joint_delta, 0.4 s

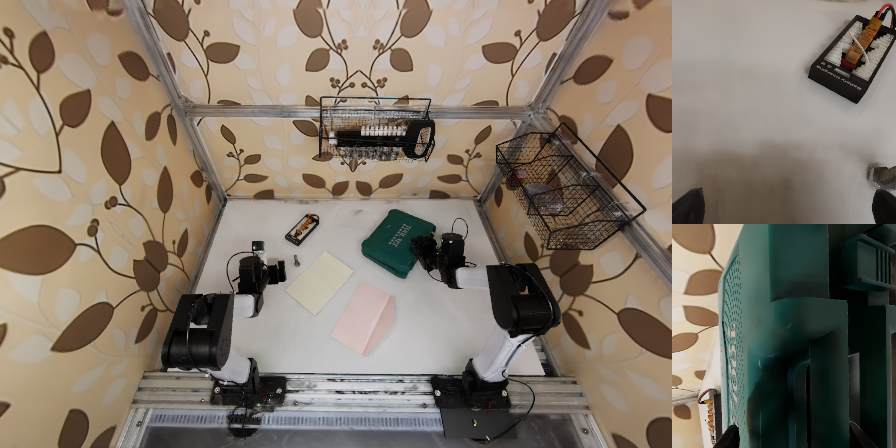R joints 4 105 44 27 -17 64, 449 -221 63, 78 35 -52, -35 -44 -82, 59. L joints 0 88 24 31 2 -4, 375 300 62, 84 -4 -54, 1 -100 9, 94. Camera -125 61 893, 63 1 -77, 1 -100 0

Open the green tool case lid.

R532440571366552509492
